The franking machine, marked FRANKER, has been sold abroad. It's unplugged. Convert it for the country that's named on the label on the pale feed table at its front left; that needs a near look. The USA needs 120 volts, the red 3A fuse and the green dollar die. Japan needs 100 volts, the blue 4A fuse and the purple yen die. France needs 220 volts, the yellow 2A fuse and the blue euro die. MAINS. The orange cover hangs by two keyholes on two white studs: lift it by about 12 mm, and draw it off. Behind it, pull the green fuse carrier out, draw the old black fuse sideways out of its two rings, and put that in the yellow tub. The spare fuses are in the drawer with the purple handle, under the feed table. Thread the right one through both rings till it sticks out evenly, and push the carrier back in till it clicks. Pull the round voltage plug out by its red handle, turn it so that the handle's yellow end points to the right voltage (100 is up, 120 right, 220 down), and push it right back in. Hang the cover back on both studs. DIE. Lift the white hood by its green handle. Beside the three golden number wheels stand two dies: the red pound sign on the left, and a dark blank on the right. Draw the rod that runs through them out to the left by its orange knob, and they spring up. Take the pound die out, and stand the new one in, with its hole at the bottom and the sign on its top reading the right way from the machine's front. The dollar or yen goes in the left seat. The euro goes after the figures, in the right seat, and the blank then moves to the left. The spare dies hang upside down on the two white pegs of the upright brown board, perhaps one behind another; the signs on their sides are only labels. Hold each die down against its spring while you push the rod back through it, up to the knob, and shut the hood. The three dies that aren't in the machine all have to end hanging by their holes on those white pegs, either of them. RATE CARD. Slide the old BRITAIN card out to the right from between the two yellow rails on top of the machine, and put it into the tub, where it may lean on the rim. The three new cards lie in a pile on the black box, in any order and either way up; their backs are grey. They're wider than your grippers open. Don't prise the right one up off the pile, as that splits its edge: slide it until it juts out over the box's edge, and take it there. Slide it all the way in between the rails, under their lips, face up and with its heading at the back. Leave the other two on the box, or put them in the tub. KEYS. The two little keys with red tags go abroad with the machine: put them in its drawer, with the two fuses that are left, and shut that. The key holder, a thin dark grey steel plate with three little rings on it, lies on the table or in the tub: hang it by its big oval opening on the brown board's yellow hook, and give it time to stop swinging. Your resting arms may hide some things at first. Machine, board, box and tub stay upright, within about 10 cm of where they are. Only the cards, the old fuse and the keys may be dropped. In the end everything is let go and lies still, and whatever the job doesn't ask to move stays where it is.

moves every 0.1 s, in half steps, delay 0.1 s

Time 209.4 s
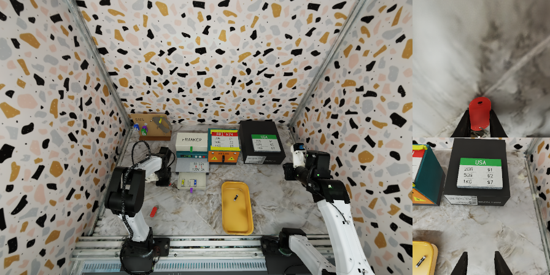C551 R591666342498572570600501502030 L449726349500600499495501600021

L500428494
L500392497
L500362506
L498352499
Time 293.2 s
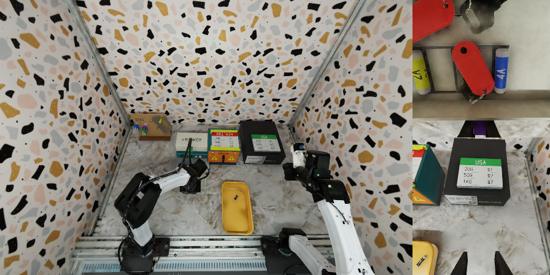C551 R591666342498572570600501502030 L484723337498599512600501502012

L504496514504500498490
L502496528
L504496554514500499490
L505494579523500498490
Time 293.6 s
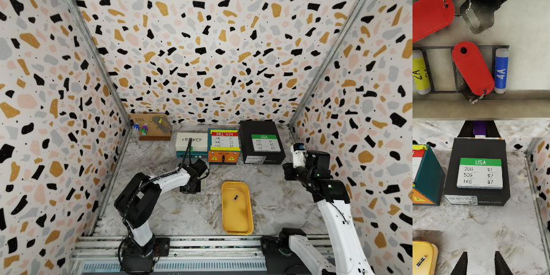C551 R591666342498572570600501502030 L484723337498599512600501502012

L506494596534500498490
L509494609547500498490
L509492614554500499490
L509492617557500499490
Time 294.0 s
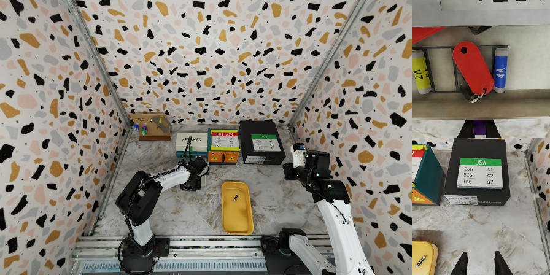C551 R591666342498572570600501502030 L484723342499599517600501502012

L508492613557500499490
L507492610555500498490
L509492606552500498490
L510492601551500499490
